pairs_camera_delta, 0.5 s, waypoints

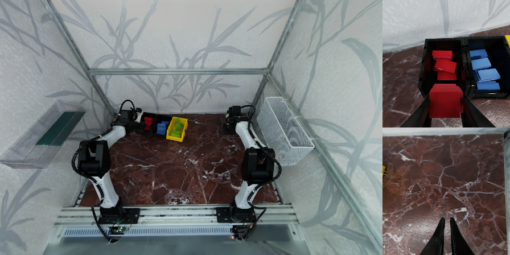R 236 25 928, 0 22 98, 100 -1 0, 8. L -347 -18 1005, 13 -8 99, 97 19 -11, 42. Camera 881, 0 -63 -77

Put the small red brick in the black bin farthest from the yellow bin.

R: position x=+0 y=+0 z=+0 rotation rx=+0.1 ry=+0.0 rz=+0.0 grip=-1 | L: position x=-10 y=-21 z=+10 rotation rx=+2.0 ry=-0.3 rz=-1.1 grip=-23
